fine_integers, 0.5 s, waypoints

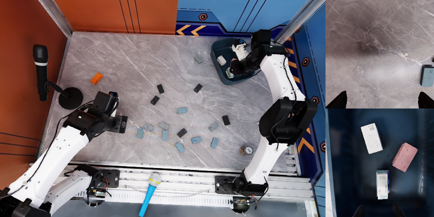R 514 -299 89, 32 11 -94, 32 -95 -1, 36. L 231 232 102, 26 -4 -96, -13 -99 0, 86. Camera 67 18 818, 31 2 -95, 5 -100 0
51442,-29939,8896,-29972,-4929,-5172,3638,23110,23166,10171,30883,-2030,4155,8586

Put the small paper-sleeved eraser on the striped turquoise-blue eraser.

48716,-29883,15690,-30000,-4873,-5191,8089,23103,23161,10146,30889,-2038,4143,8628
